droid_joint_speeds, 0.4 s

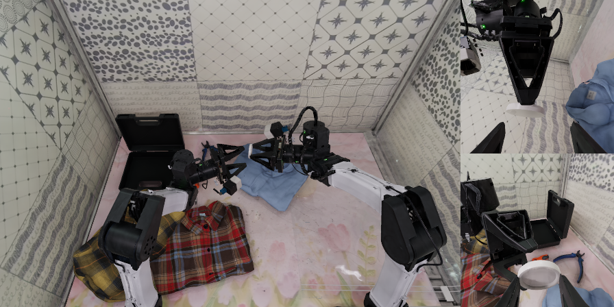R joints 22 105 76 11 -52 -15, 421 1 256, 25 95 -19, 97 -26 -1, 43. L joints -17 107 55 58 53 77, 413 46 238, 35 -93 7, -13 -12 -98, 70. Camera -112 77 893, 64 0 -77, -1 -100 -1

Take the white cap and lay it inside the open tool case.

[0.00, 0.00, 0.00, 0.00, 0.00, 0.00, 0.59, -0.07, 0.00, 0.17, -0.28, -0.03, 0.24, 0.32]
